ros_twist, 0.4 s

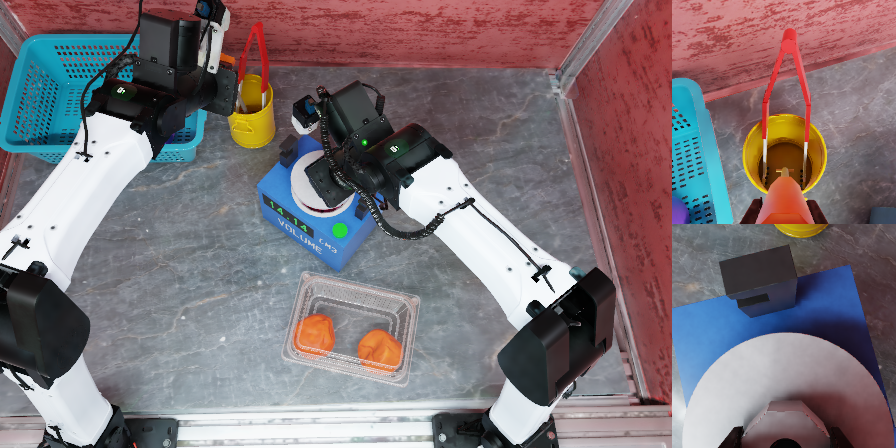R 383 -26 181, 38 31 -87, 64 -77 0, 36. L 524 133 240, 74 -24 -63, -31 -95 -1, 18. Camera 13 2 851, 39 -6 -92, -2 -100 6

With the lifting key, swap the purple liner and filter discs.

right_twist: {linear: {x: 0.000, y: 0.000, z: 0.000}, angular: {x: 0.00, y: 0.00, z: 0.00}}
right_gripper: {position: 0.026}
left_twist: {linear: {x: 0.006, y: 0.000, z: -0.106}, angular: {x: -0.03, y: -0.11, z: 0.00}}
left_gripper: {position: 0.005}
